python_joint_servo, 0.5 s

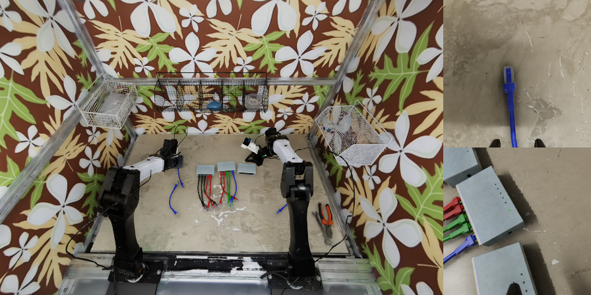R joints 3 141 122 -57 -42 -57, 514 -151 72, 12 69 -72, 92 -34 -17, 0. L joints -11 117 78 -15 -8 -10, 502 232 61, 58 2 -81, 2 -100 -1, 24. Camera -97 -48 886, 65 4 -76, 4 -100 -2
right.servo_j([0.060, 2.469, 2.123, -0.988, -0.731, -0.995])
right.gripper.move(0.000)
left.servo_j([-0.184, 2.038, 1.364, -0.255, -0.142, -0.180])
left.gripper.move(0.024)

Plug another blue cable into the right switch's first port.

right.servo_j([0.057, 2.478, 2.110, -1.048, -0.799, -1.019])
left.servo_j([-0.170, 2.052, 1.329, -0.140, -0.179, -0.221])
left.gripper.move(0.025)
